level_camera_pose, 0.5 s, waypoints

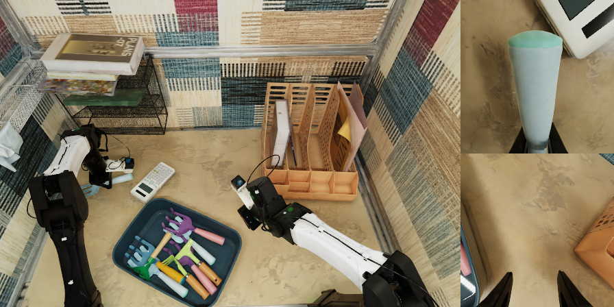R 50 772 421, -31 75 58, 76 -16 63, 49. L -452 853 558, 1 100 -2, 30 -2 -95, 19. Camera 899, -1 78 63, 100 1 0
R512693355469575558576484563049 L387713389501600498530498405019

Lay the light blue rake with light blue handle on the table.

R482696341482595525547485587040 L385720390499600497530498405040
